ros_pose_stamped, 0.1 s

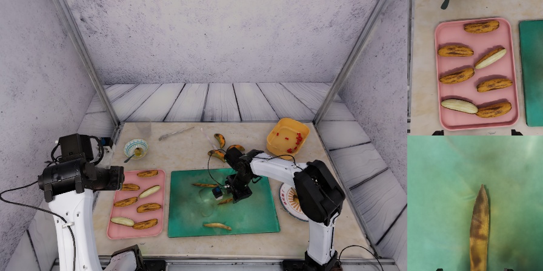R 268 -51 47, -11 23 -97, 92 40 -1, 39. L 206 348 305, 50 0 -87, 1 -100 0, 45. Camera -133 63 888, 66 1 -75, 0 -100 -1
right_pose: {position: {x: 0.2682, y: -0.0509, z: 0.0466}, orientation: {x: -0.544, y: -0.829, z: -0.064, w: 0.110}}
right_gripper: {position: 0.0395}
left_pose: {position: {x: 0.2064, y: 0.3481, z: 0.3047}, orientation: {x: 0.966, y: 0.003, z: 0.257, w: 0.000}}
left_gripper: {position: 0.0449}

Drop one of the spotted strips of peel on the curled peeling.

right_pose: {position: {x: 0.2697, y: -0.0499, z: 0.0267}, orientation: {x: -0.552, y: -0.824, z: -0.070, w: 0.106}}
right_gripper: {position: 0.0398}
left_pose: {position: {x: 0.2062, y: 0.3480, z: 0.3046}, orientation: {x: 0.967, y: 0.003, z: 0.256, w: 0.000}}
left_gripper: {position: 0.0450}
